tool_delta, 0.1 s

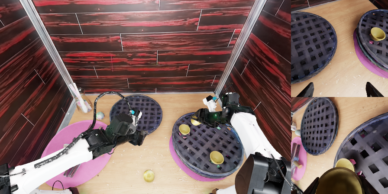R 250 600 425, -55 70 46, 79 61 3, 58. L -45 585 354, 49 63 60, 83 -13 -54, 76. Camera 796, -2 71 70, 100 3 0

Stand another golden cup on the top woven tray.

R542589456459525476497 L479492494502489504501
